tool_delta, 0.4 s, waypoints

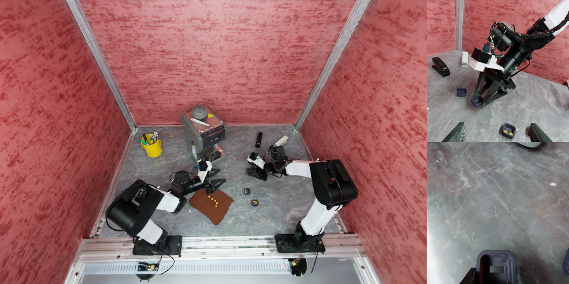R 215 826 485, -66 70 27, 39 1 92, 30. L 39 697 386, 92 3 38, 38 -18 -91, 53. Camera 870, 1 77 64, 100 -1 0

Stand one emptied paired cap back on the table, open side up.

R486497505501497498489 L499500500501501500501
